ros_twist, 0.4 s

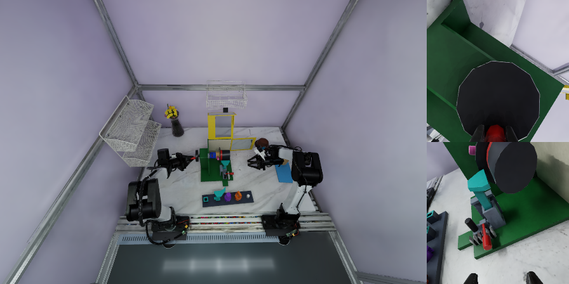R 325 -170 105, 5 96 -29, 91 -16 -38, 35. L 344 206 140, 52 -78 -35, 59 2 81, 16. Camera -126 80 892, 62 -2 -78, -2 -100 1

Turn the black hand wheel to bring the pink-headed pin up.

right_twist: {linear: {x: -0.046, y: 0.061, z: -0.026}, angular: {x: -0.13, y: -0.44, z: 0.27}}
right_gripper: {position: 0.034}
left_twist: {linear: {x: 0.010, y: 0.001, z: -0.016}, angular: {x: 0.00, y: 0.00, z: 0.00}}
left_gripper: {position: 0.005}
